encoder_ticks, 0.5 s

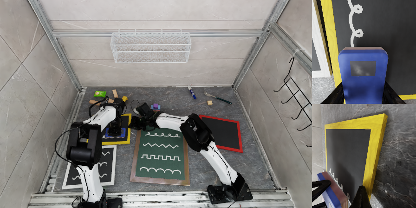R joints 42 144 106 -9 -24 52, 419 165 20, 20 72 -67, 8 -69 -72, 0. L joints -14 113 81 -55 -10 -100, 373 244 50, 7 16 -98, 100 -6 6, 52. Camera -111 69 898, 62 -7 -78, -11 -99 1
2529,3681,3259,1943,1778,2637,0,1887,3335,2964,1418,1933,908,52

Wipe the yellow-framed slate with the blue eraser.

2534,3690,3255,1935,1792,2638,0,1887,3400,2974,1410,1935,908,39
